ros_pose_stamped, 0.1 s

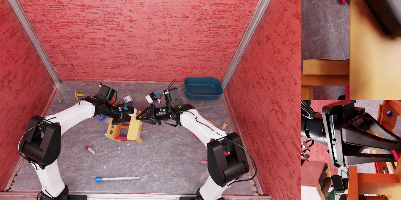R 316 -16 204, 0 92 -39, 16 -39 -91, 8. L 355 23 134, 3 -80 -60, -96 14 -24, 12. Camera -117 -55 872, 63 -1 -78, 1 -100 2
right_pose: {position: {x: 0.3159, y: -0.0156, z: 0.2042}, orientation: {x: -0.831, y: -0.067, z: -0.045, w: 0.550}}
right_gripper: {position: 0.0083}
left_pose: {position: {x: 0.3551, y: 0.0231, z: 0.1341}, orientation: {x: 0.546, y: -0.709, z: 0.365, w: 0.257}}
left_gripper: {position: 0.0117}

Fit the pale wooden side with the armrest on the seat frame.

right_pose: {position: {x: 0.3064, y: -0.0134, z: 0.1984}, orientation: {x: -0.833, y: -0.054, z: -0.014, w: 0.550}}
right_gripper: {position: 0.0000}
left_pose: {position: {x: 0.3616, y: 0.0229, z: 0.1381}, orientation: {x: 0.542, y: -0.711, z: 0.376, w: 0.245}}
left_gripper: {position: 0.0000}
